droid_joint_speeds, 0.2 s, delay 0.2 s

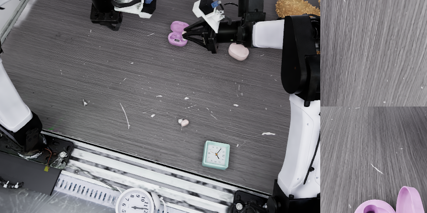R joints 20 134 83 3 -63 -43, 423 9 50, -3 94 -33, 100 2 -3, 19. L joints -19 100 82 -60 -2 61, 349 193 124, 19 -4 -98, -96 -20 -18, 34. Camera -96 -56 703, 38 11 -92, 28 -96 0

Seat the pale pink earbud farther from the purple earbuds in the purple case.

[0.00, 0.00, 0.00, 0.00, 0.00, 0.00, 0.83, 0.00, 0.00, 0.00, 0.00, 0.00, 0.00, 0.65]
